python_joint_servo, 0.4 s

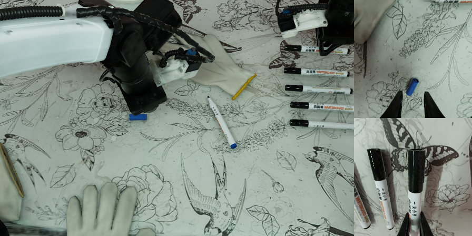R joints 3 144 129 -77 0 -87, 480 -277 36, -2 0 -100, 100 1 -2, 12. L joints -38 104 71 -45 -2 24, 299 82 65, 18 -11 -98, -87 -49 -10, 28. Camera -108 -5 703, 51 4 -86, 7 -100 0
right.servo_j([0.048, 2.506, 2.254, -1.338, 0.005, -1.521])
right.gripper.move(0.012)
left.servo_j([-0.670, 1.810, 1.244, -0.793, -0.039, 0.421])
left.gripper.move(0.028)

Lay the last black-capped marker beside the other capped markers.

right.servo_j([0.048, 2.494, 2.248, -1.332, 0.007, -1.519])
right.gripper.move(0.000)
left.servo_j([-0.638, 1.913, 1.339, -0.958, -0.023, 0.739])
